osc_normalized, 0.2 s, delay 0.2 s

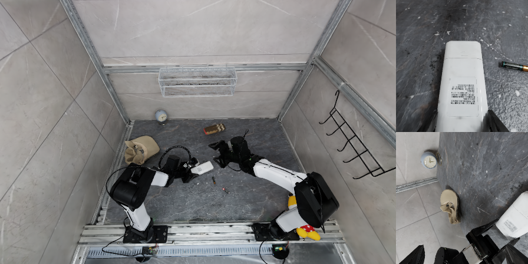R 352 -28 170, 51 69 -51, -43 -31 -85, 85. L 309 75 33, 34 -74 -59, -91 -42 0, 53. Camera -105 55 907, 63 0 -78, -1 -100 -1

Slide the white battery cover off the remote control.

[-0.002, 0.024, -0.055, -0.139, 0.182, -0.060, -0.80, -0.003, -0.001, 0.000, 0.000, 0.000, 0.000, 0.17]
